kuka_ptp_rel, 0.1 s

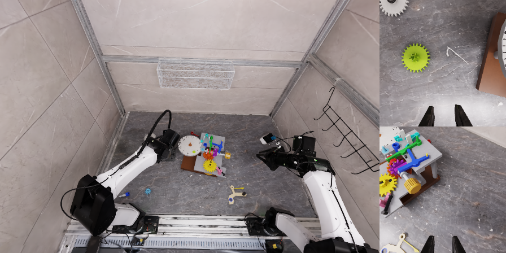R joints -12 56 52 -51 -34 -39, 259 -264 222, 59 45 -67, 61 -79 1, 20. L joints -30 78 59 -50 -16 -28, 285 190 150, 44 5 -90, 2 -100 -4, 23. Camera -119 83 849, 65 -1 -76, 1 -100 3

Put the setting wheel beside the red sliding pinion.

R: GRIP(19.6)
L: PTP_REL {A1 0.90, A2 -1.18, A3 -1.03, A4 -0.03, A5 0.01, A6 0.46}
L: GRIP(22.7)
